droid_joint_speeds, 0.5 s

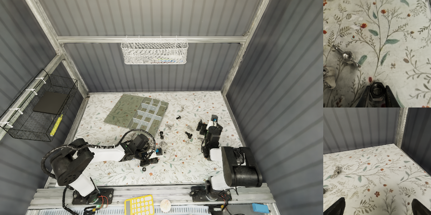R joints -3 84 16 53 11 5, 370 -353 110, 94 -24 -26, -25 -97 -4, 94. L joints -50 95 40 0 26 33, 175 -16 19, -1 -66 -75, -100 2 0, 23. Camera -124 -50 874, 63 -1 -77, -2 -100 -1

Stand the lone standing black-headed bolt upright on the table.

[0.00, 0.00, 0.00, 0.00, 0.00, 0.00, 0.00, 0.00, 0.00, 0.00, 0.00, 0.00, 0.00, 0.62]
